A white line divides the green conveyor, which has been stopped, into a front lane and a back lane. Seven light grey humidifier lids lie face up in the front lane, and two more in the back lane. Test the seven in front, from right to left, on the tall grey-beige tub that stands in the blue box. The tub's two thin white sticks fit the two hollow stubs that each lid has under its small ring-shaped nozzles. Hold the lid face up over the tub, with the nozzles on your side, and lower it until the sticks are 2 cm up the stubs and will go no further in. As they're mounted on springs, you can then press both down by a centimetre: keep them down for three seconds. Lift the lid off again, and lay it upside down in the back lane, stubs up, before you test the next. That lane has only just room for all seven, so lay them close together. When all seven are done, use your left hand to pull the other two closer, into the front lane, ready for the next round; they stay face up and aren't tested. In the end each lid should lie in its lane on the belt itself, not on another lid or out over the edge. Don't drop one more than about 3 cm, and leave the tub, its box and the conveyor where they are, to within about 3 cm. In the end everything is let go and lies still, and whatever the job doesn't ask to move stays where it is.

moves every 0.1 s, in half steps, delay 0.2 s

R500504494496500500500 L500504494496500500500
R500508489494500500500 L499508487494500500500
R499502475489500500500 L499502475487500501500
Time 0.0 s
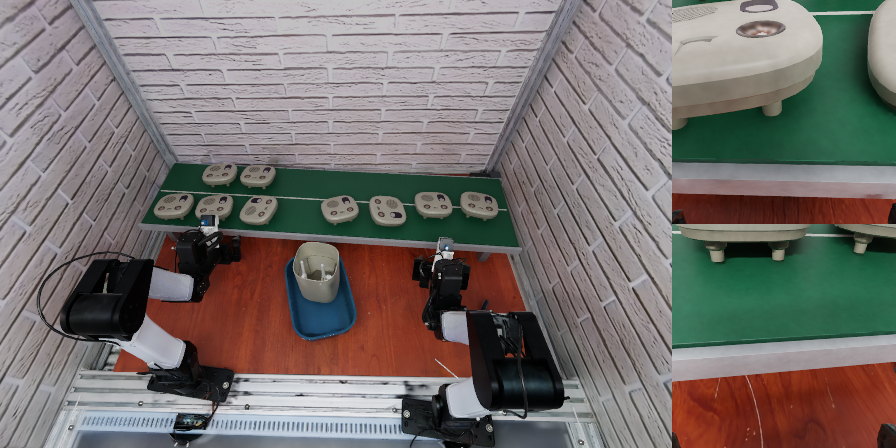C553 R569697367521543588598491481093 L410699389502544590600502496093

R497494465485500499500 L496492463485500499500
R496468461485500499500 L495462459487500499500
R496452461485500499500 L495446459485500499500
R492430475484500502490 L497426471483502500491
R490408491484500504490 L501406485485504499491
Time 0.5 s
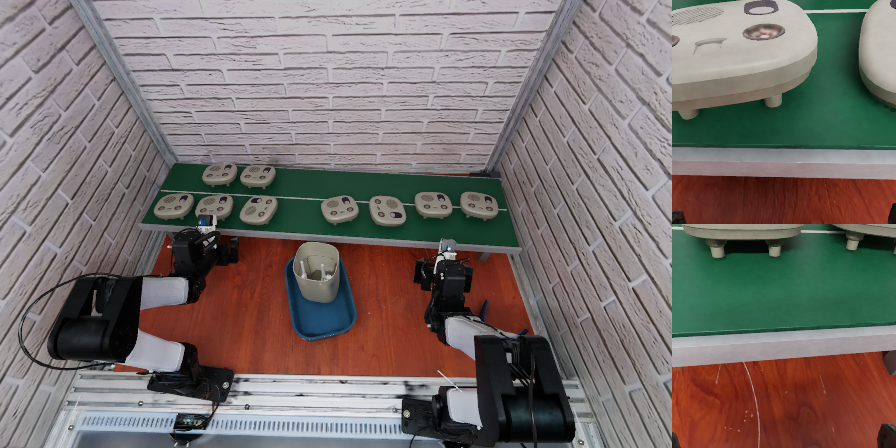C553 R569692362521547586598490482093 L410694384502548588600502496093

R485400510481498507486 L502394506481506501487
R479408519475498512491 L501400513475510501492
R471422524465496516487 L499412520466512500487
R465432526462496517491 L497424520461512500490
R461440522460494518487 L498434518459514499486
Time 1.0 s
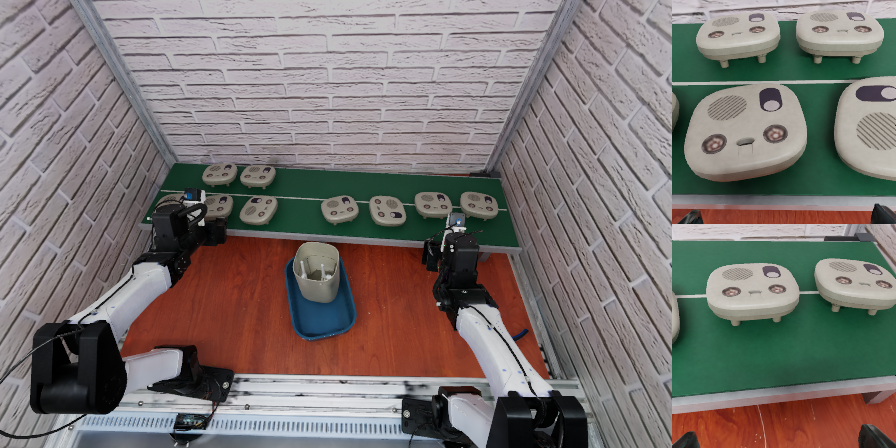C553 R568670366519549585598492482073 L410670387504550587600502494075

R461442515462496517491 L501438513461514498491
R467444509469496514490 L497440510470512499490
R471446507479496512494 L497440508478510498494
R478470500484498508500 L497462499485506499495
R484486498488498507500 L499478496489504500500
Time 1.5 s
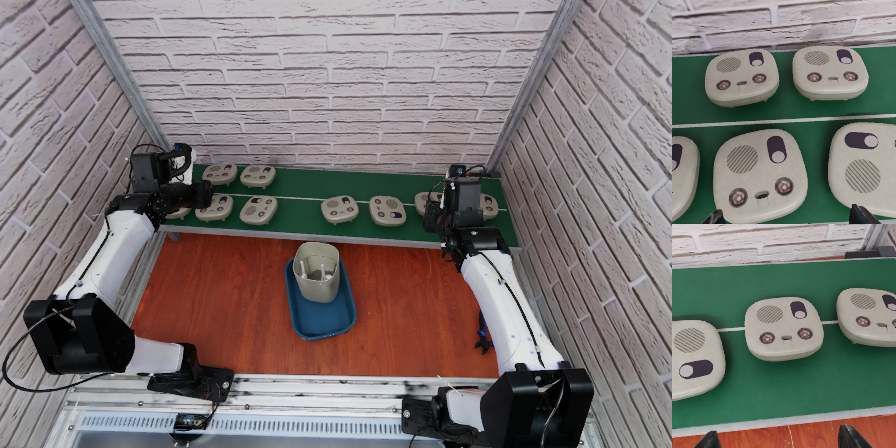C553 R562649376512562578599499486053 L409649397509562578599500488054

R487500494489498504500 L501496491491504499500
R490502495493500505500 L500500494493504498500
R490500497 L499496496
R492496501 L497492499
R492494501 L498488501
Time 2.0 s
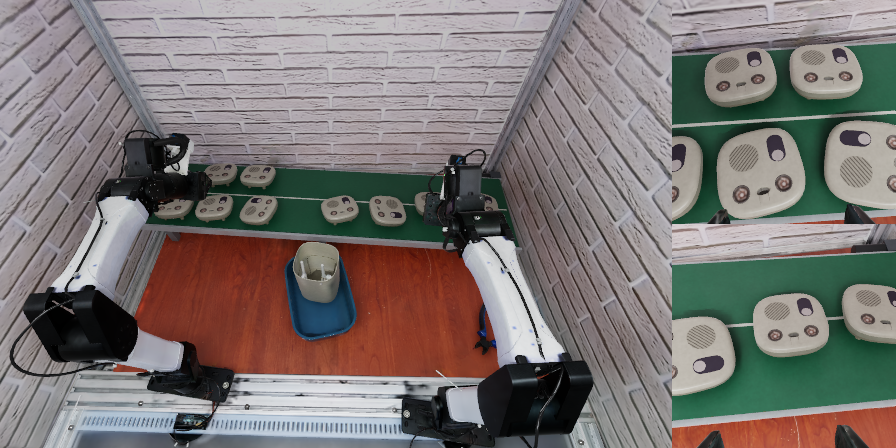C553 R561648375511566574599500486053 L409648397511565575599499487052

R492494501 L499488503
R493494503 L498490501
R494496502 L500496500
hold
hold
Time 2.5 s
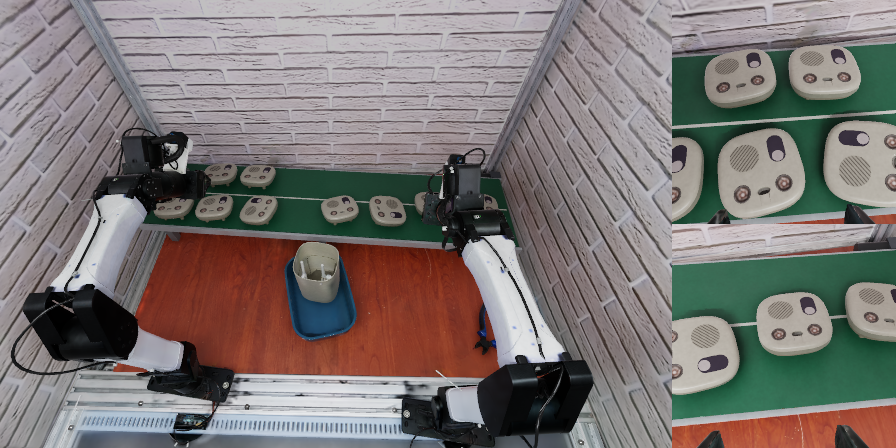C553 R560647376510566574599501486053 L408646397511565575599499486052

hold
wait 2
R502494510505504507500
R503490518510508513500
R513494540521520533500
R526494561530532550500
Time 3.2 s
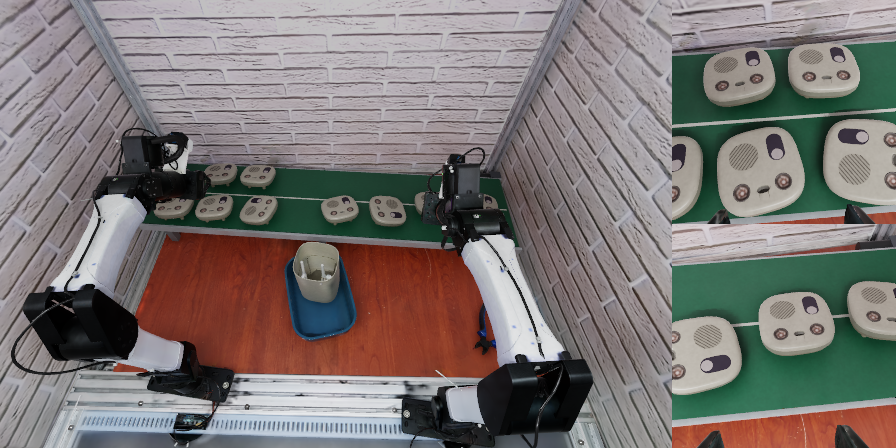C553 R559647376509566574599503485053 L408647397512565575599499485052

R547510576538546569500
R566532582538554582500
R579546577539556590500
R586542572545554594500
R592532561550552596500
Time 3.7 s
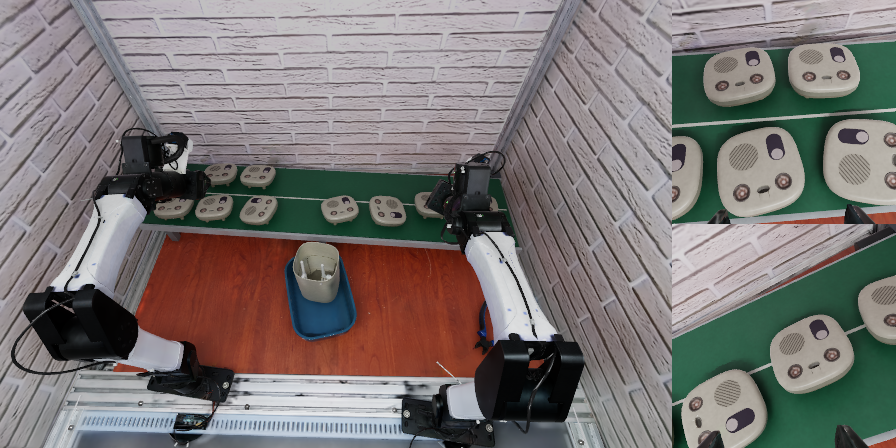C553 R566651386507557582586538466053 L408647397512565575599499485052

R595524551554550599500
R597522535555546597500
R599522522554544595500
R592532505548536580500
R584540495542530565500
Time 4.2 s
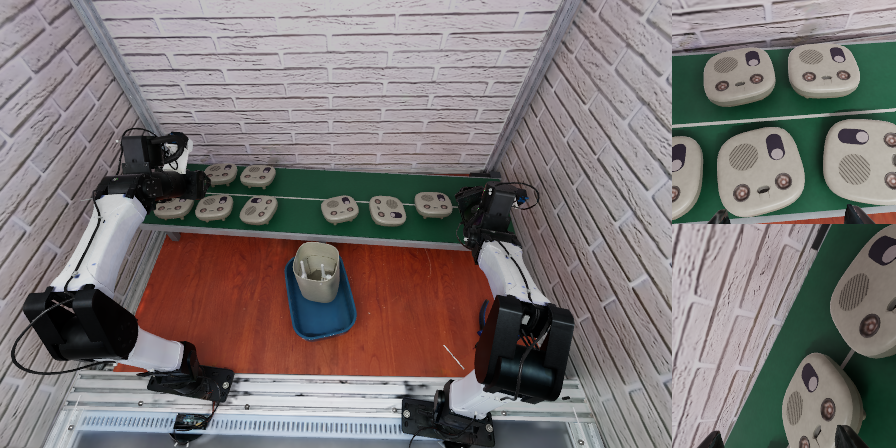C553 R586664394510542590533584457053 L408647397512565575599499485052

R559550492532520543500
R539556491523512525500
R518550495515506511500
R509544496510504505500
R509530496507502502500
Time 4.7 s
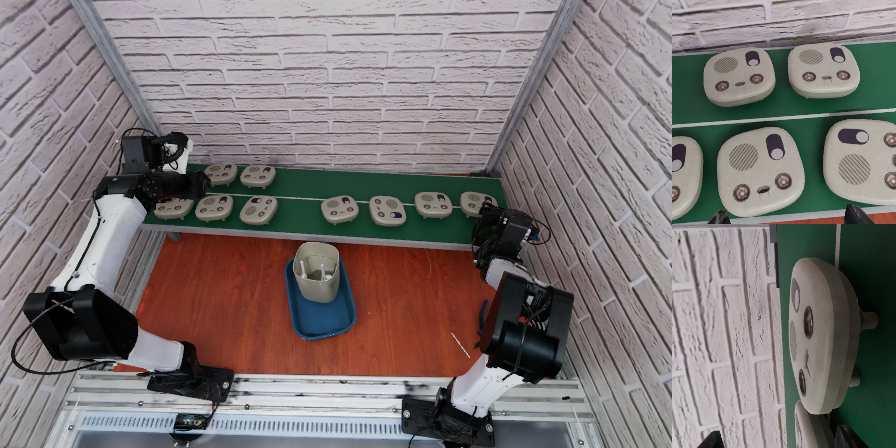C553 R599679393513533594493594468053 L408647397512565575599499485052

R509524495
R508516493
R507514491
R507512491
R508510488
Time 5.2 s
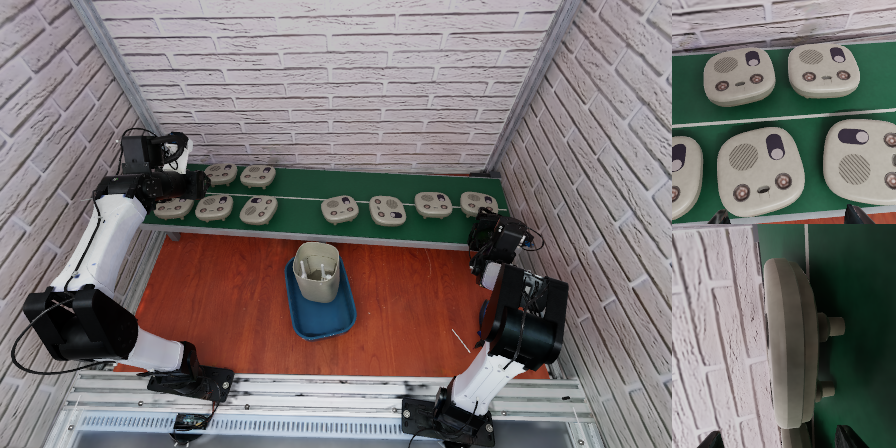C553 R599683394513531594491595470053 L408647397512565575599499485052

R508512488
R508512488
R508514488
R507512491
R504506494
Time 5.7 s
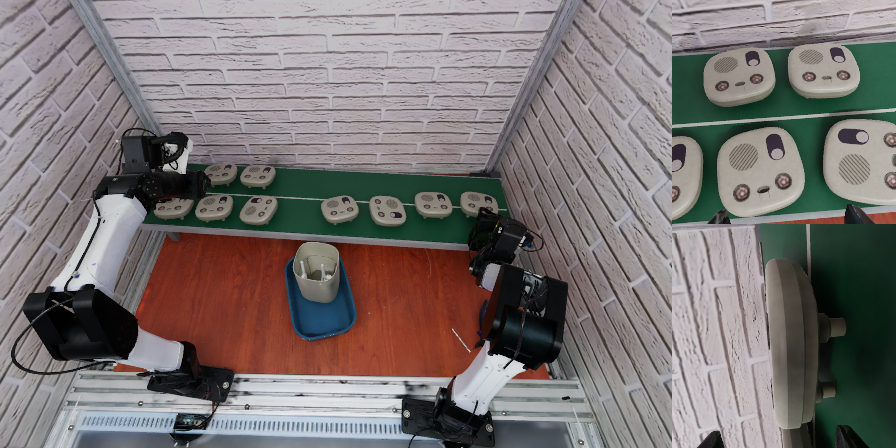C553 R599683394513530594491595471053 L408647397512565575599499485052

hold
hold
hold
hold
hold
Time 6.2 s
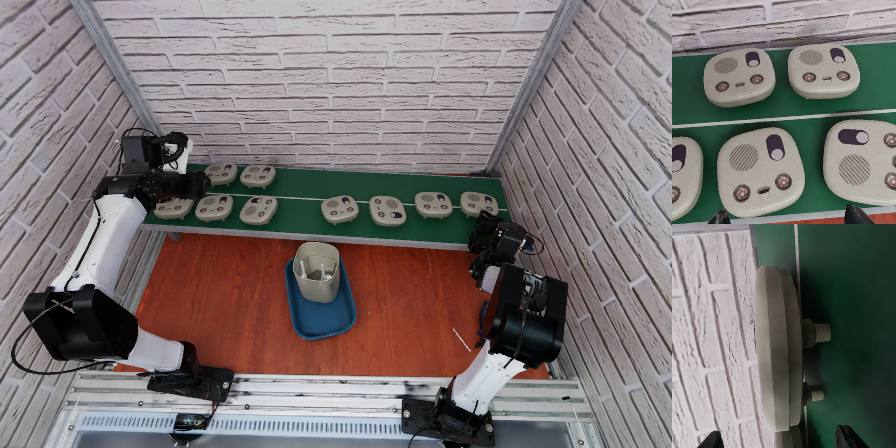C553 R600684393514530594492595471053 L408646397512565575599499485052

hold
R503502501
R504502505498500501500
R507506517
R512508530
R515506544498502501500
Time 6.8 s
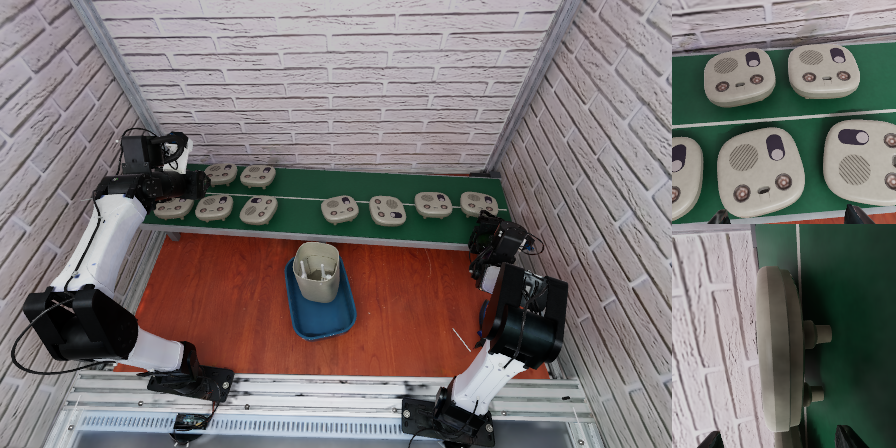C553 R600685393514530594492595471053 L408646397512565575599499485052

R515500550
R511498551
R507500551
R507504545
R501504540
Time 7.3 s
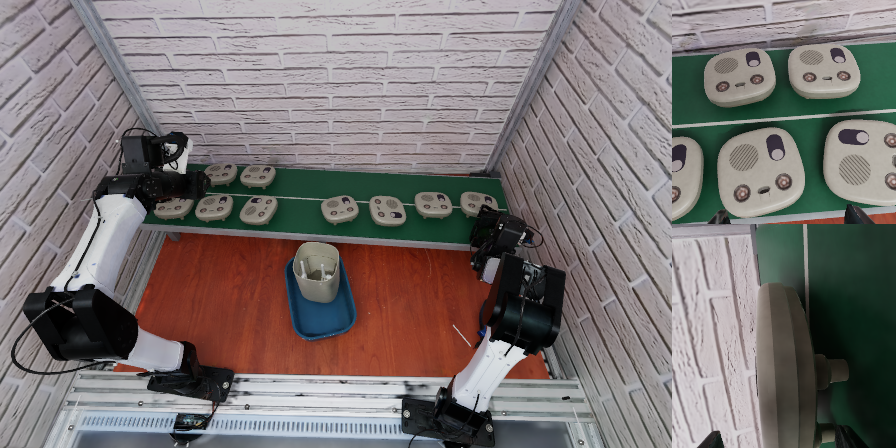C553 R603686400514530595492595471053 L408646397512565575599499486052

R497502531
R496502523
R497502514
R496502512
R496500512
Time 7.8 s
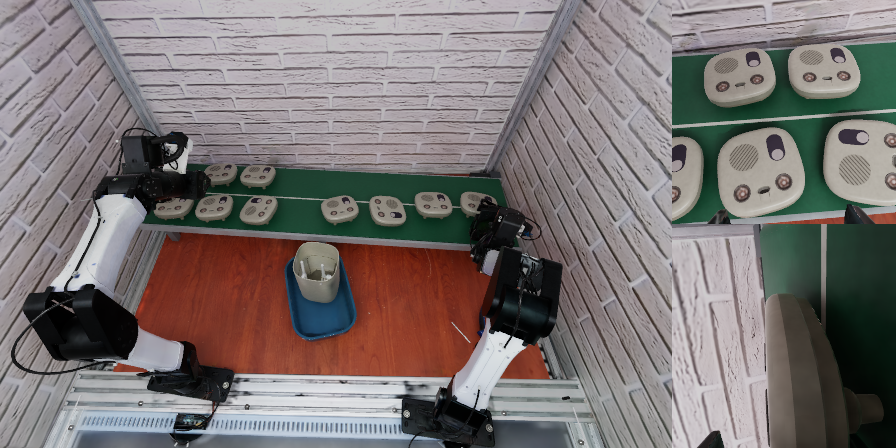C553 R604686405514530594493595471053 L408646397512565575599499486052

R496500512
R496500512
R497500510
R498502505
hold
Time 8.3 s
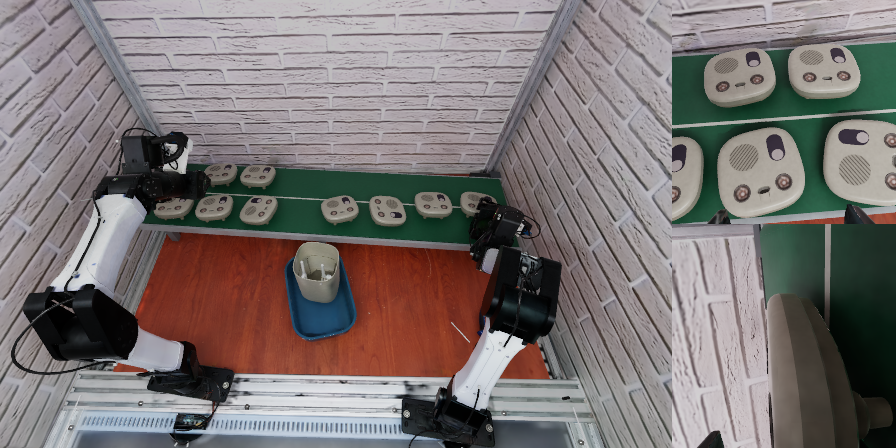C553 R604686406514530594493595471053 L408646397512565575599499486052

hold
hold
hold
hold
hold
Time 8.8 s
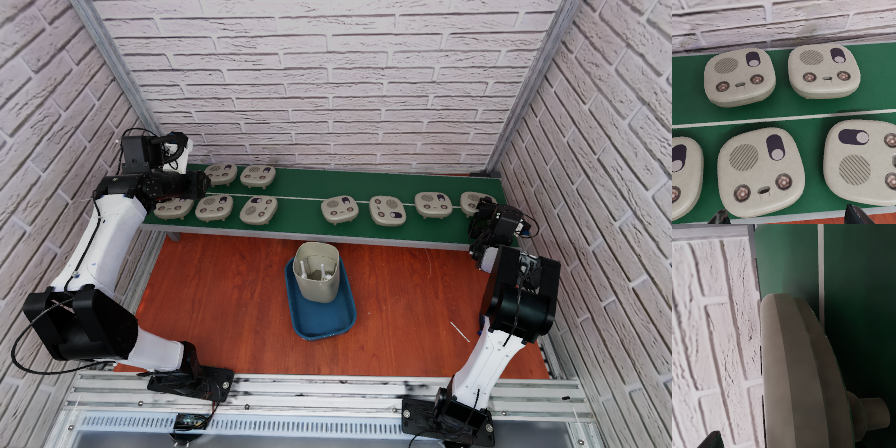C553 R604687406515531594491595470053 L408646397512565575599499486052

R500498500502498499460
R500498500502498499460
R500498500502498499479
R500496500502498499489
R500496500502498499488
R500496500502498499488
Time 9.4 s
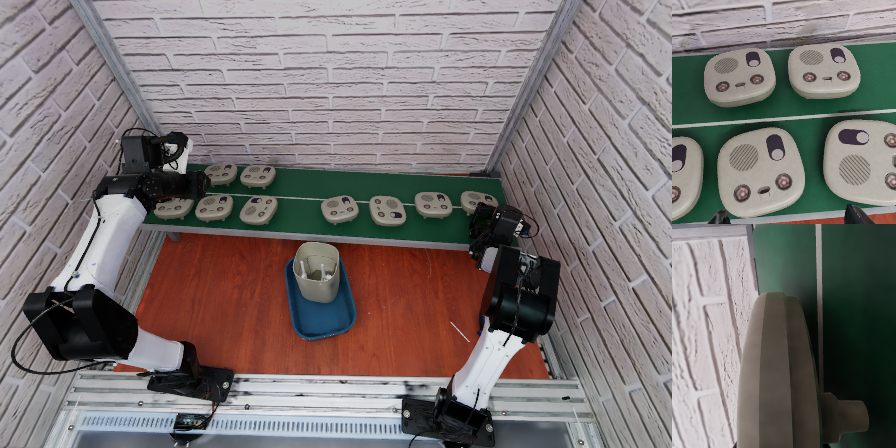C553 R604687406515532594491595469025 L408646397512565575599499486052

R501496497499500498490
R500496496497500499490
R498480490494500500490
R497464486492500501490
R487428488493502498490
R477392492496504495490
R446356506506504487490
R423324522516504481490
R391322528523504476490
R376334524527504475490
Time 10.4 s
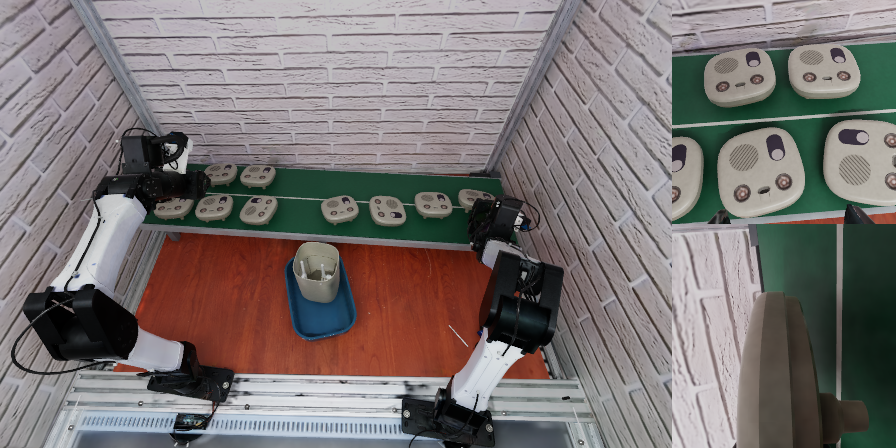C553 R596677407515537592492593464025 L408646397512565575599499486052

R364366510525506477490
R362388498524508480490
R361396483526512484490
R363392474528512485490
R367388457532514488490
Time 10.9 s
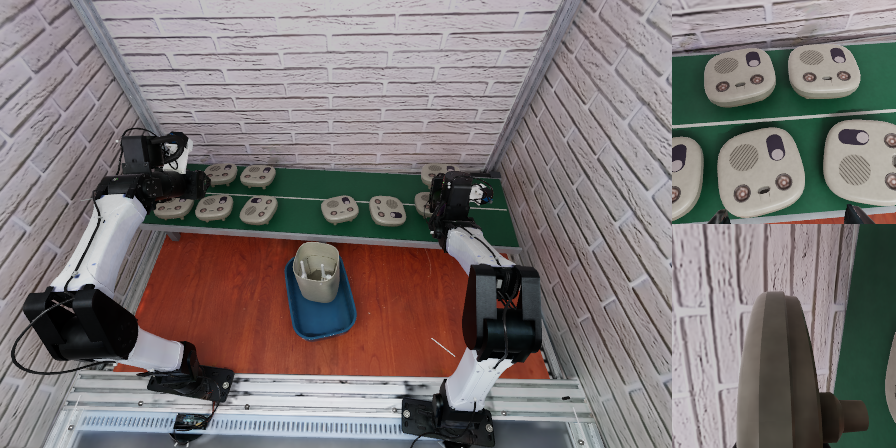C553 R562661412512528595505596471025 L408646397512565575599499486052

R374384446533514491490
R379384431535514495490
R385390420534516500490
R392398405533516502490
R399404395530516505490
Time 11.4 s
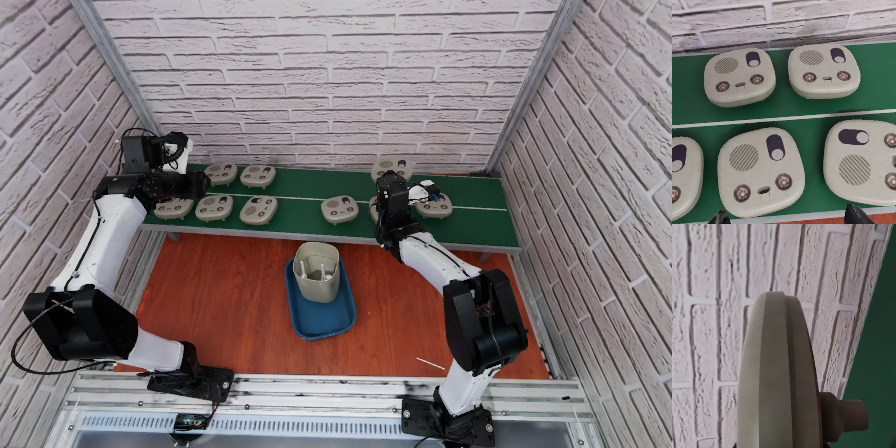C553 R527651403510518598513597481025 L408646397512565575599499486052

R409410383529516508490
R419410375528516513490
R430418364526518518490
R439424359524518523490
R452448354521516526490
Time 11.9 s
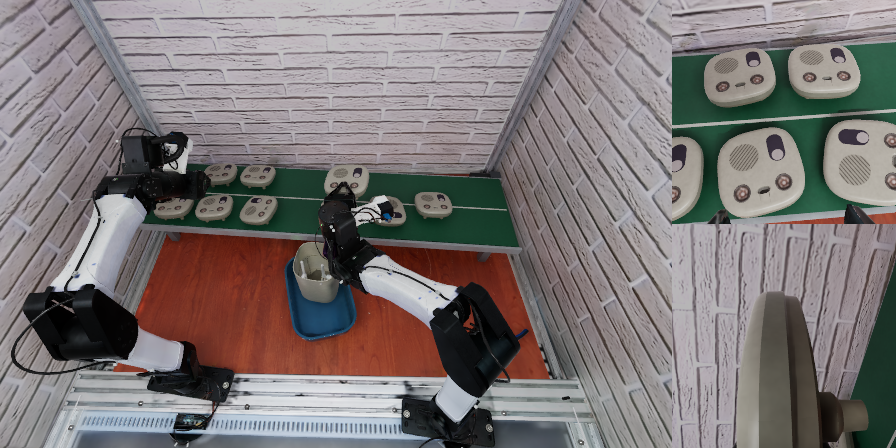C553 R498642382508506599512599493025 L408646397512565575599499486052

R462474352517514528490
R478510367512510525490
R484532382509508522490
R501546420506508515490
R506554448504506509490
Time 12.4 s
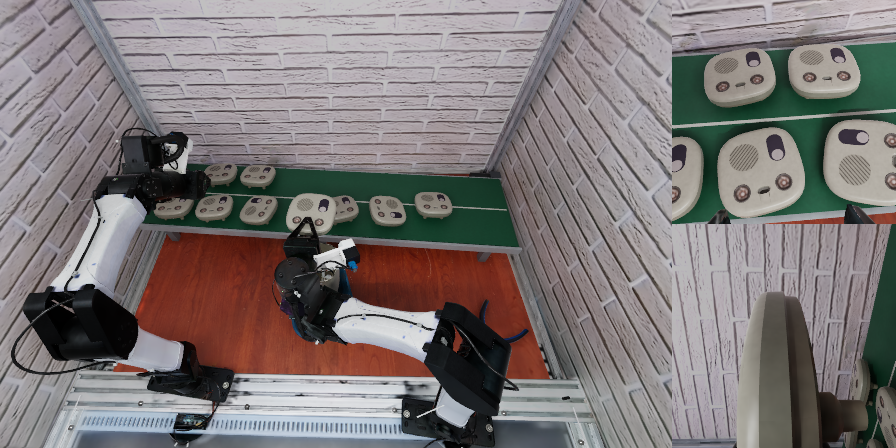C553 R482643354506499600502600501025 L408646397512565575599499486052

R512556476501506504490
R513552489500506500490
R512532491
R508520493500502500490
R508512493
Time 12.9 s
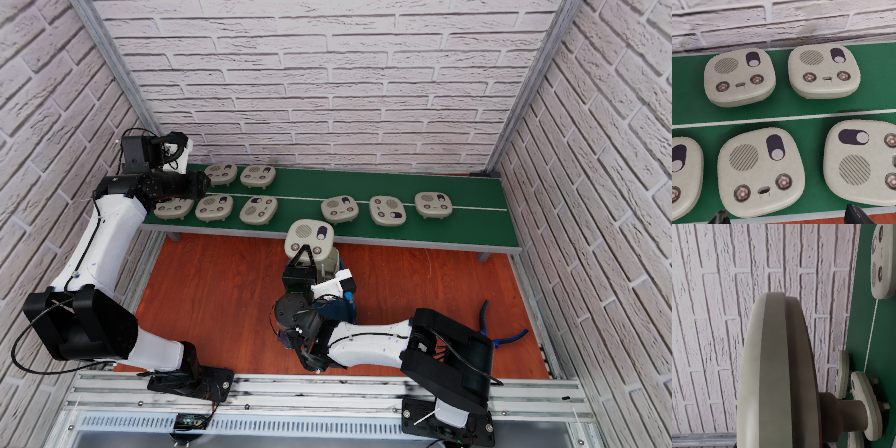C553 R482654348508498600499600502025 L408646397512565575599499486052

R508510493
R506510493
R506510493
R506508493
R506508493
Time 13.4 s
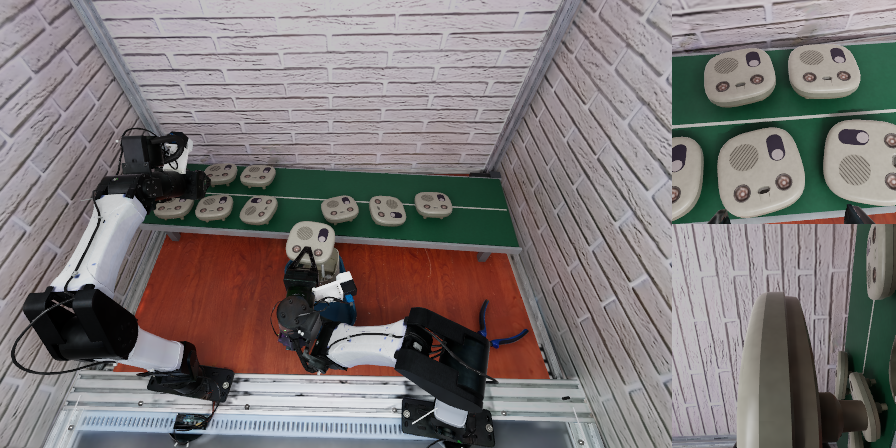C553 R482654348508498600498600503025 L408646397512565575599499486052

R506508493
R504504494
R503500497
hold
hold
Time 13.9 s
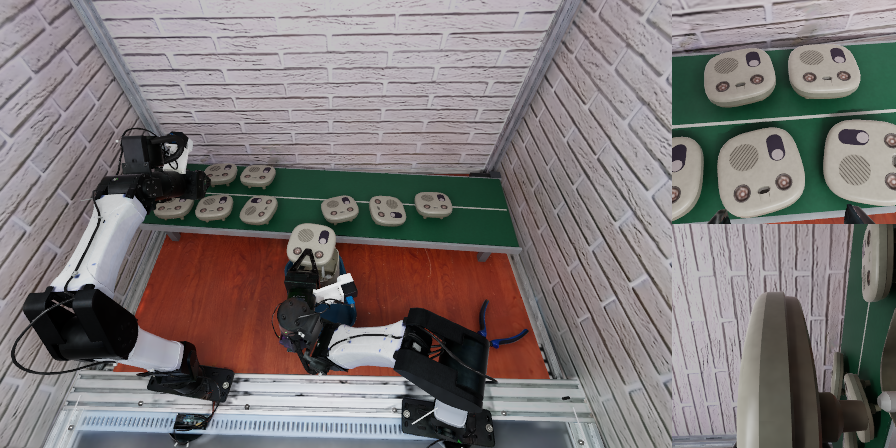C553 R482656347508498600499600502025 L408646397512565575599499486052

R502496499
R502496499
R502496499
R502496499
R502496499
R500496500
R502496499
R503498503
R507502508
R507504508
R507504508
R505500507
R503498507
R503496507
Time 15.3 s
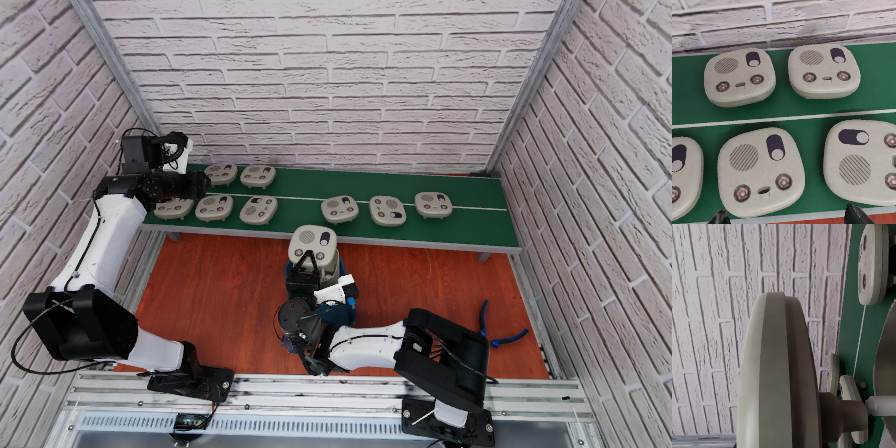C553 R483657347509498600501600501025 L408646397512565575599499486052

R503496507
R502496506
R501498504
hold
hold
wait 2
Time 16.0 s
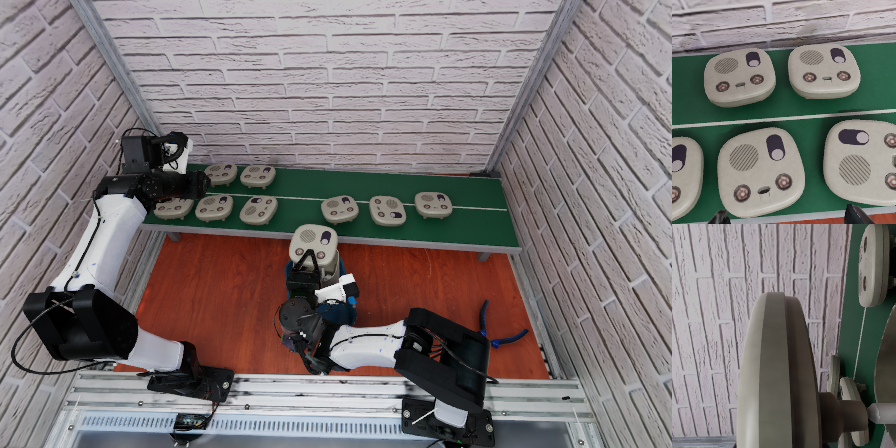C553 R483657348509498600501600502025 L408646397512565575599499486052

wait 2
R501500502
R499504503499500498490
R499508503
R499510503
R498518501
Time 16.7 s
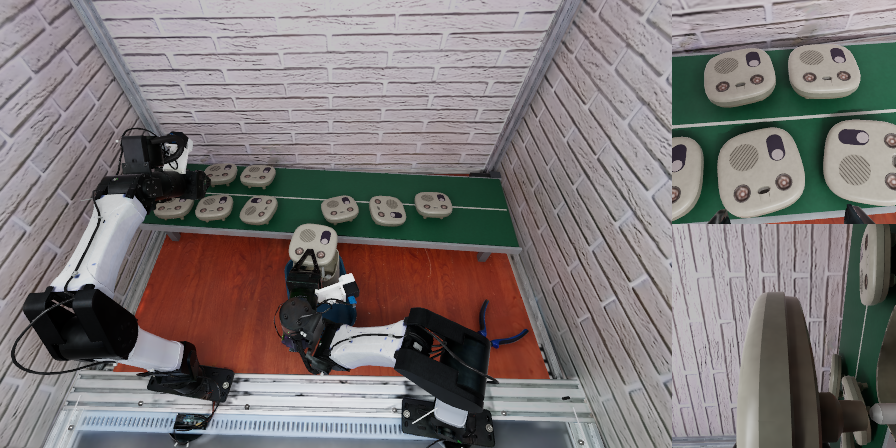C553 R483656348509498600500600502025 L408646397512565575599499486052

R498524501
R498532501
R496540501
R493546503
R493550503
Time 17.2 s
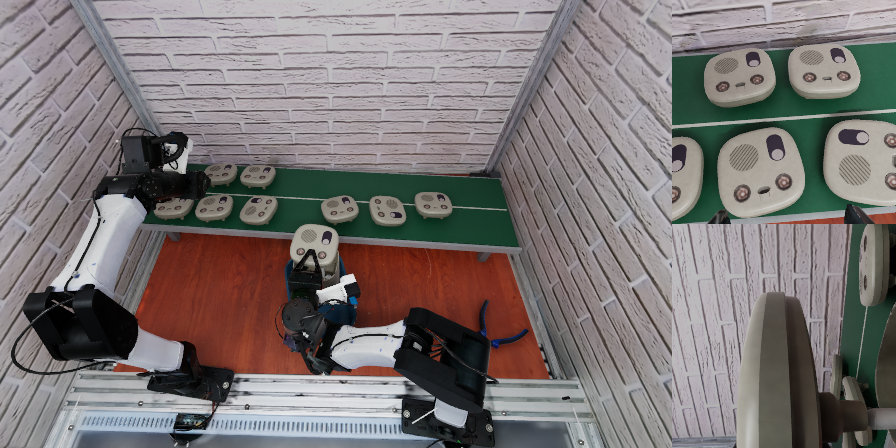C553 R484657348509498600498600503025 L408646397512565575599499486052

R492550501498500494490
R494548502
R494540502
R496532501
R494530502497500493490
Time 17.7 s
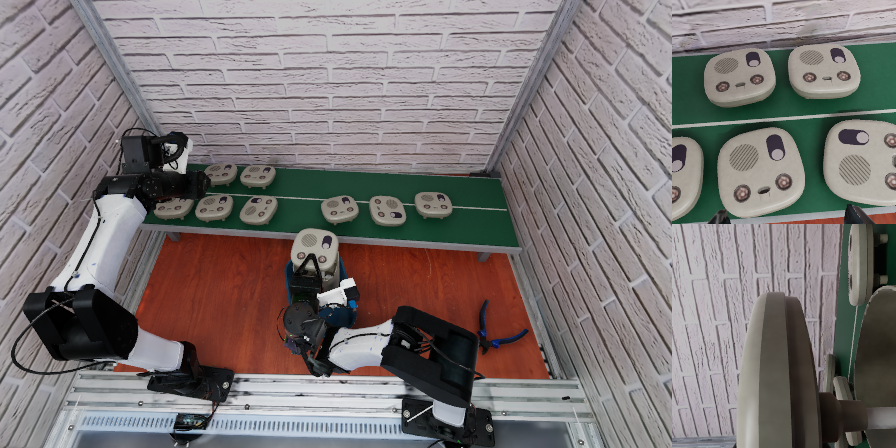C553 R484662348508498600498600503025 L408646397512565575599499486052

R494532502496500491490
R494534502496500489490
R494534502496500489490
R496532500496500489490
R496526500496500489490
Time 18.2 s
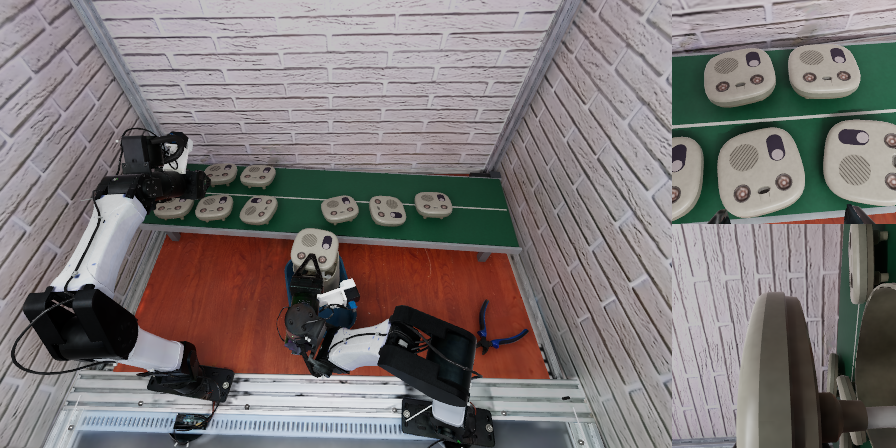C553 R484662348509497600496600503025 L408646397512565575599499486052

R497520499496500491490
R497516499496500491490
R497512499497498493490
R497510499498498494490
R499506498
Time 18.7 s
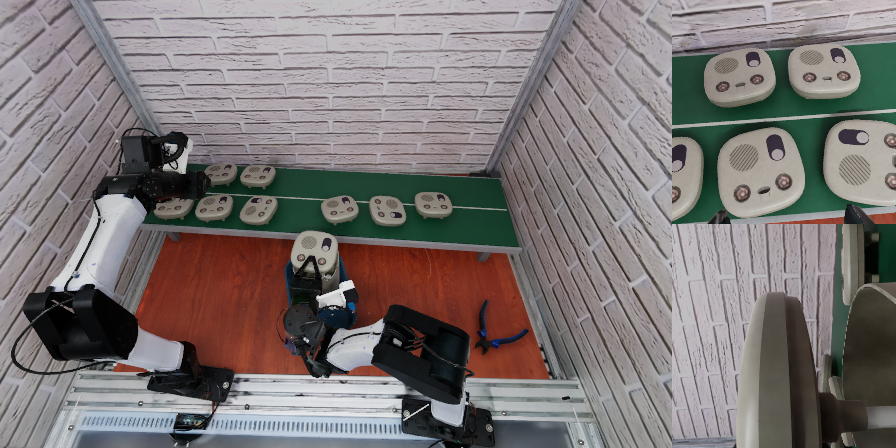C553 R483665348509498600498600503025 L408646397512565575599499486052

R500504500
hold
hold
hold
hold
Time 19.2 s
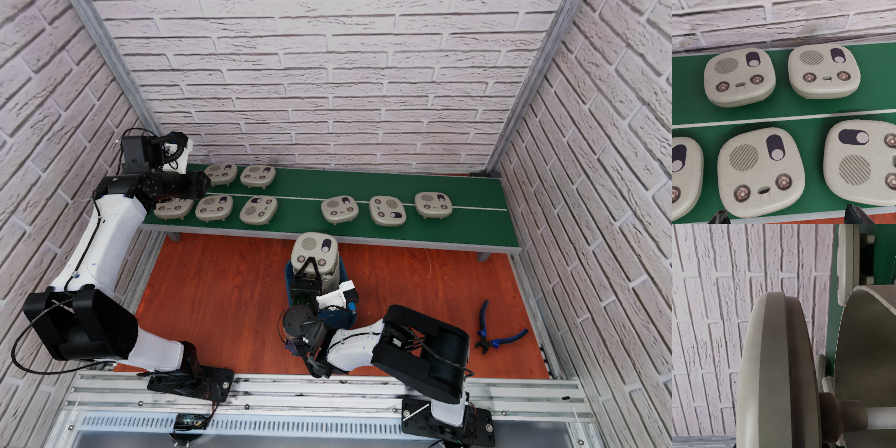C553 R483666348508498600500600502025 L408646397512565575599499486052

hold
hold
hold
hold
hold
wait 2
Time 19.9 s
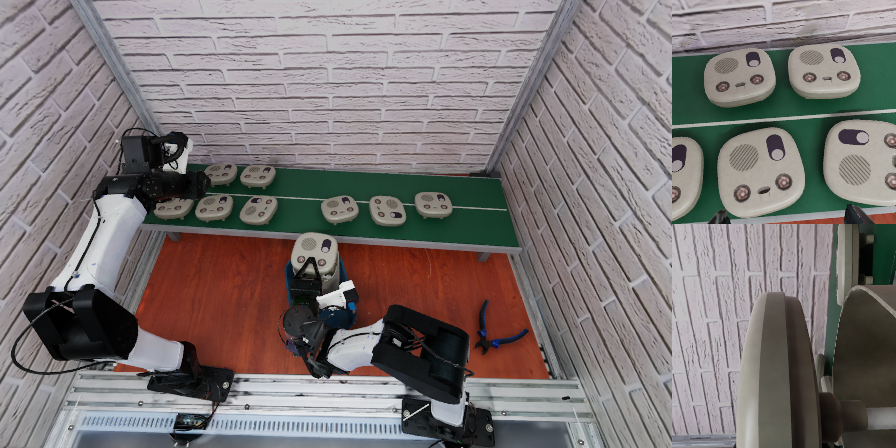C553 R483666348508498600501600502025 L408646397512565575599499486052

hold
hold
hold
hold
hold
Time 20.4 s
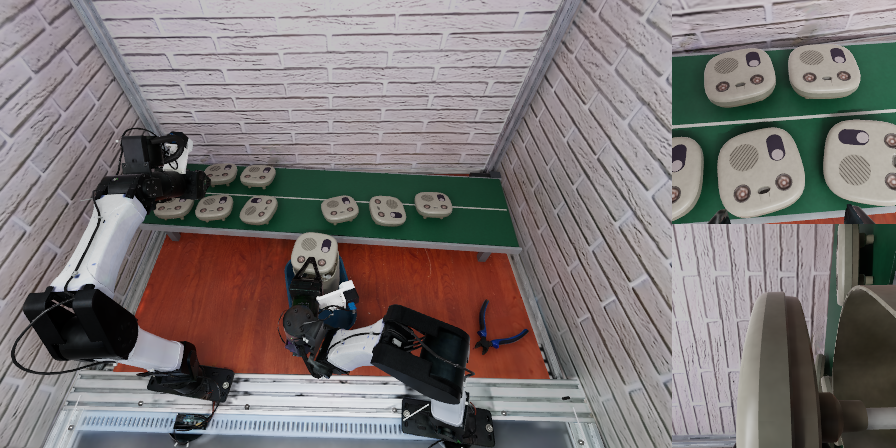C553 R483666348508498600501600502025 L408646397512565575599499486052

hold
hold
hold
hold
hold
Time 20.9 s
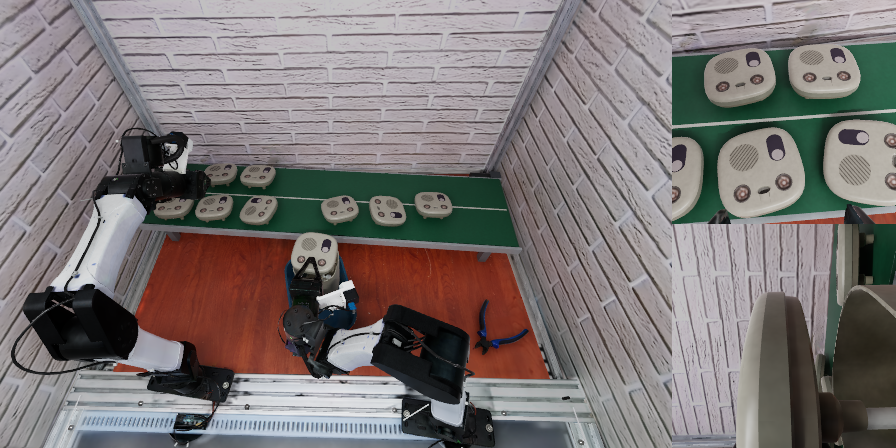C553 R483666348508498600500600502025 L408646397512565575599499486052

hold
hold
hold
hold
hold
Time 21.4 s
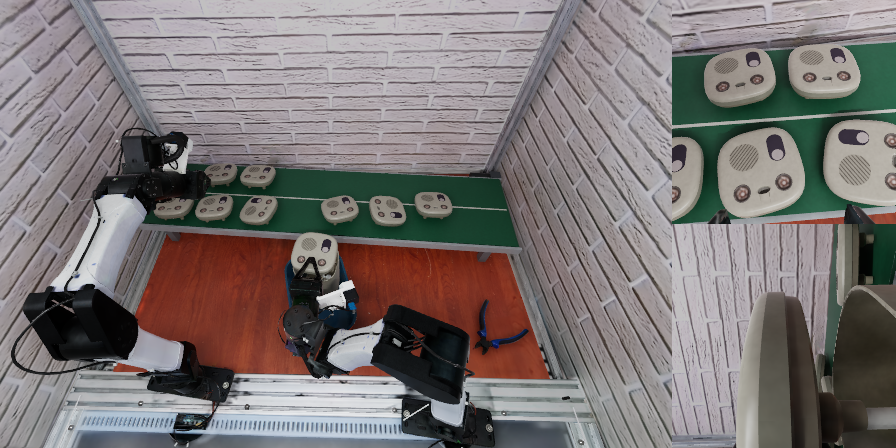C553 R483666348508498600500600502025 L408646397512565575599499486052

hold
hold
hold
hold
hold
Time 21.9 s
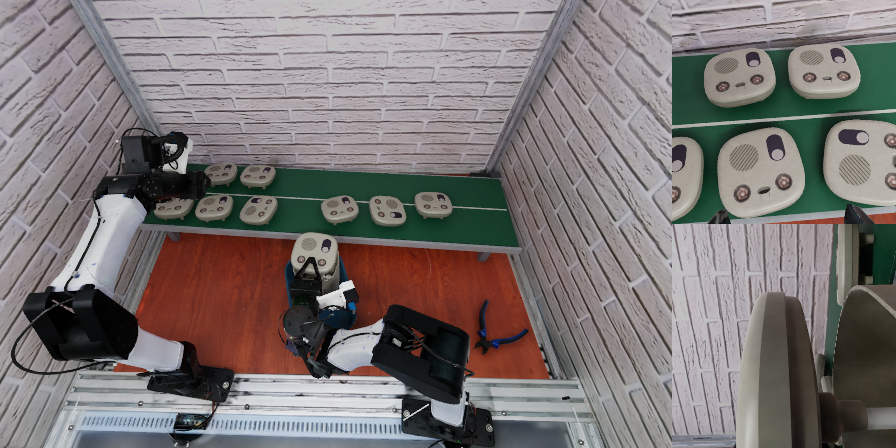C553 R483666348508498600500600502025 L408646397512565575599499486052

hold
hold
hold
hold
R500486500
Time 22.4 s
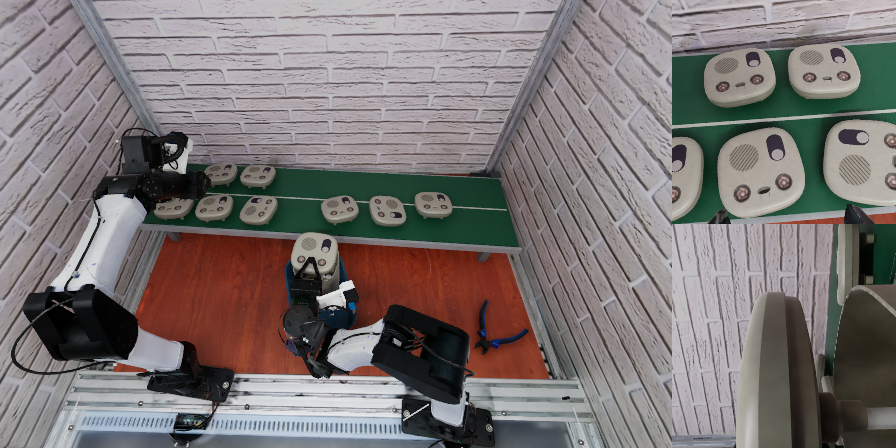C553 R483666348508498600500600502025 L408646397512565575599499486052

R500474500
R500462500
R500454500
R498448501
R498442501
R498450501501504504490
R498458501502504506490
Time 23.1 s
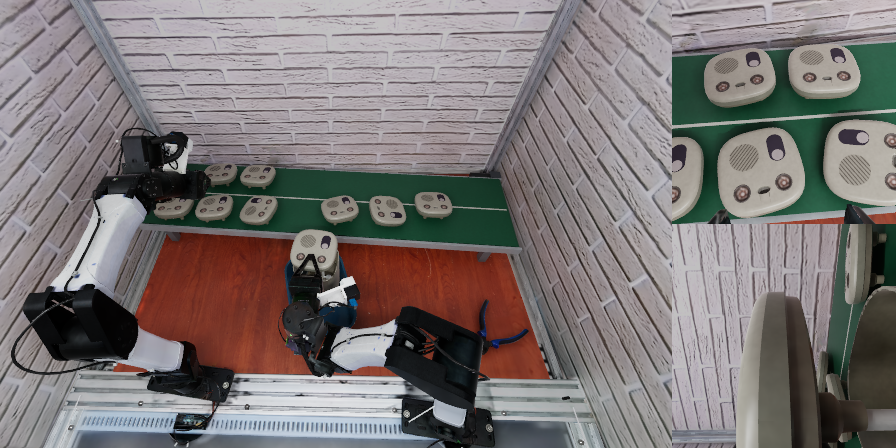C553 R483661348506499600503600500025 L408646397512565575599499486052

R500466500503504507490
R500468500504506509490
R500466500504506511490
R500464500505504513490
R501468502504504511490
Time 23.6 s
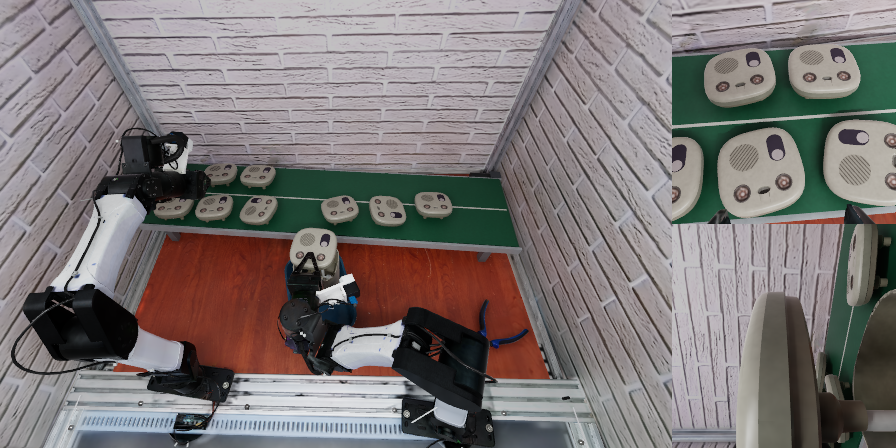C553 R483660348506500600506600499025 L408646397512565575599499486052

R504478500504504509490
R502486499502504506490
R502494499
hold
hold
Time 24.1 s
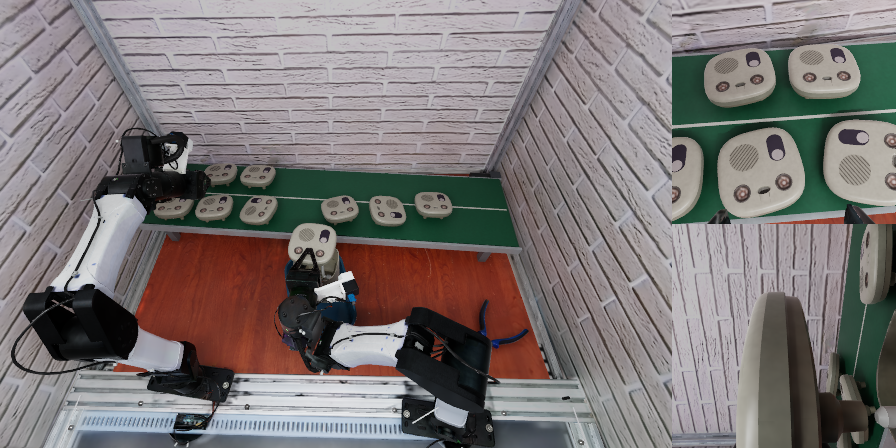C553 R483656349508499600501600501025 L408646397512565575599499486052

hold
hold
hold
hold
R498500501499498496490
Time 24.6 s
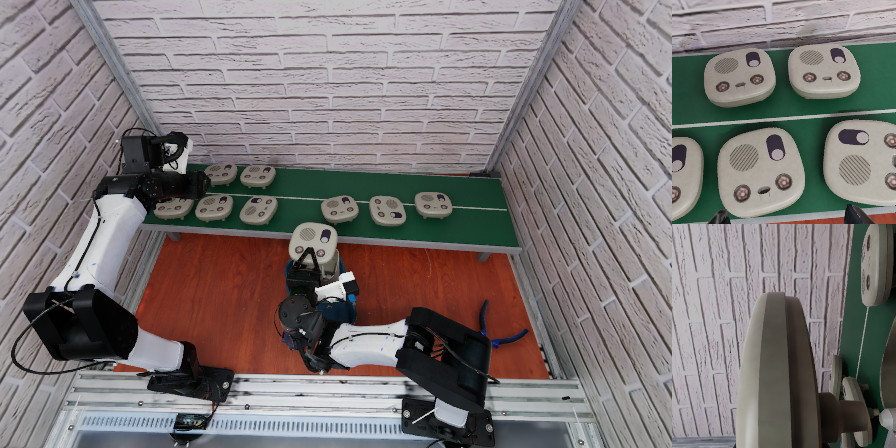C553 R483656349509498600500600502025 L408646397512565575599499486052

R498500501497498493490
R495484504496498484490
R495470508494496474490
R495446530493494454490
R496436551492490435490
R507442590489490410490
R514458613486490392490
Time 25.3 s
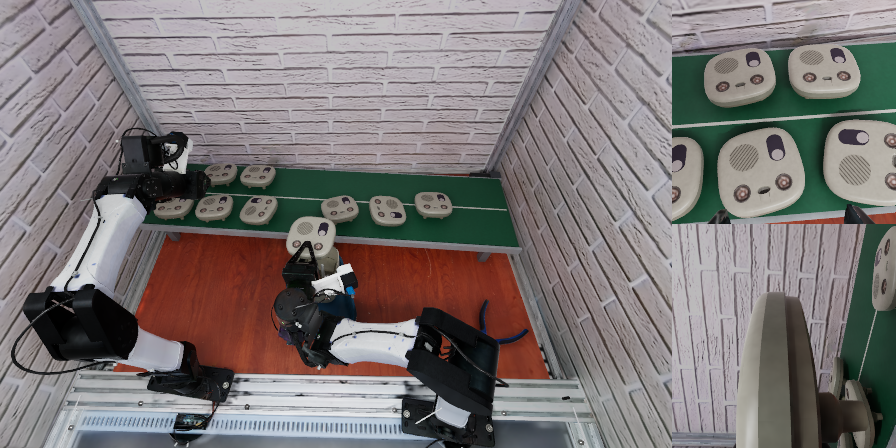C553 R483647352508499600513599500025 L408646397512565575599499486052

R527488631480490377490
R534512637475488370490
R542542640470484363490
R547566643465482361490
R560576638460480365490
